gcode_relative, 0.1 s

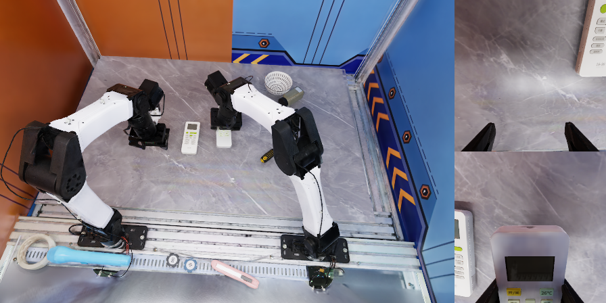R 385 -6 66, 19 12 -98, 11 -99 -10, 52. L 277 215 93, 3 -3 -100, 0 -100 3, 70. Camera -162 -40 842, 50 2 -86, 6 -100 1

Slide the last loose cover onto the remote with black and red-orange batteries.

T1 G91 G1 X1.0 Y1.4 Z-5.1 A-0.7 B0.7 C-0.6 S11.6
T2 G91 G1 X0.0 Y0.1 Z0.5 A0.0 B0.0 C0.0 S69.8
